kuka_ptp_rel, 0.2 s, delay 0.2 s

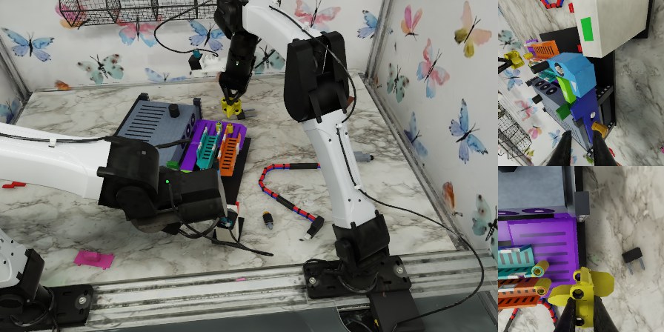R joints 23 134 133 -80 -8 -49, 440 -93 150, 10 21 -97, 95 -31 3, 18. L joints -88 88 64 -58 -46 28, 130 24 165, 72 -7 -69, -62 38 -69, 22. Camera -307 -70 685, 69 -6 -72, -10 -100 -1

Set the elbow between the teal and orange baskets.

R: PTP_REL {A1 0.02, A2 0.10, A3 0.24, A4 -0.18, A5 0.21, A6 -0.05}
R: GRIP(0.0)
L: GRIP(21.6)
